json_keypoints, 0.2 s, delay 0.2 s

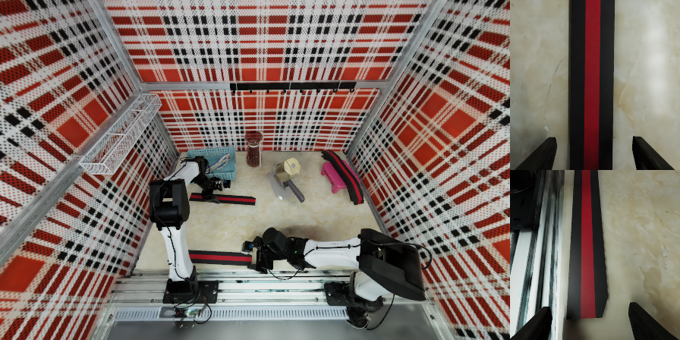R 120 79 41, 2 74 -67, 100 -5 -2, 72. L 407 256 43, -4 -41 -91, -100 6 1, 69. Camera -43 58 798, 64 1 -77, 1 -100 0
{"right": {"points": [117.4, -9.7, 121.1, 74.4, 81.8, 41.9, 165.9, 77.0, 39.7]}, "left": {"points": [411.5, 305.2, 151.7, 362.5, 258.1, 43.2, 451.7, 253.2, 41.9]}}

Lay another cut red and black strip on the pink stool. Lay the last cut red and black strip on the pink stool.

{"right": {"points": [118.0, -3.6, 127.0, 75.2, 88.7, 48.5, 167.2, 84.7, 47.7]}, "left": {"points": [411.5, 305.2, 151.7, 362.3, 258.2, 43.2, 452.0, 253.2, 41.9]}}
